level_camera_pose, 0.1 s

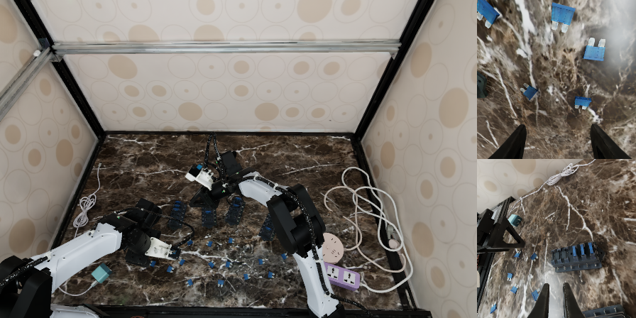R -158 825 464, -86 49 -15, 10 46 88, 15. L -290 880 319, 0 99 14, -23 13 -96, 64. Camera 929, -1 79 62, 100 1 0
R460706366414549485510546588015 L427720330500599514477513404064

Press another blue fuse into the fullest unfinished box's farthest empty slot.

R458699362413544478506554584016 L427723326502600506469506405065
